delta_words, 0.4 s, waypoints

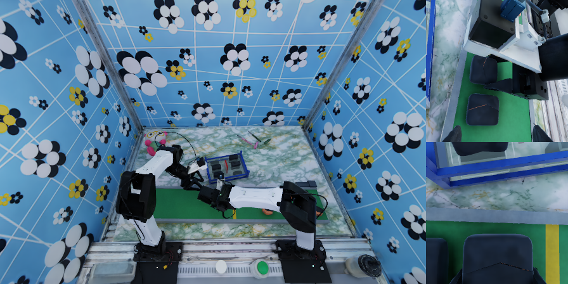R 39 838 336, 5 87 49, 100 -7 2, 52. L -64 753 362, 77 58 -26, 4 -44 -90, 65. Camera 893, -1 77 63, 100 1 0

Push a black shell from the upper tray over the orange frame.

R right 6 down 1 tipaway 1 tipright 2 close 14 L left 2 up 2 near 5 tipnear 1 tipleft 1 open 1
